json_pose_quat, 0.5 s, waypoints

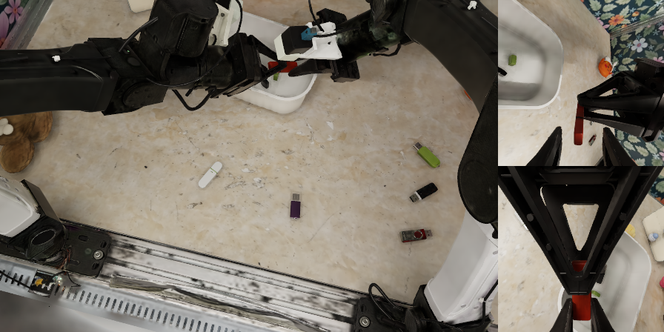R 344 -29 160, -8 72 -69, 84 42 34, 16. L 316 8 177, 53 -69 -49, -4 -60 80, 39. Camera -90 -55 733, 39 9 -92, 24 -97 0
{"right": {"position": [0.344, -0.029, 0.160], "rotation": [0.221, -0.430, -0.812, -0.326], "gripper": 0.016}, "left": {"position": [0.316, 0.008, 0.177], "rotation": [0.437, 0.856, 0.106, 0.256], "gripper": 0.039}}

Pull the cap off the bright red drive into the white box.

{"right": {"position": [0.343, -0.030, 0.161], "rotation": [0.218, -0.432, -0.812, -0.327], "gripper": 0.000}, "left": {"position": [0.318, 0.010, 0.175], "rotation": [0.440, 0.854, 0.106, 0.257], "gripper": 0.000}}
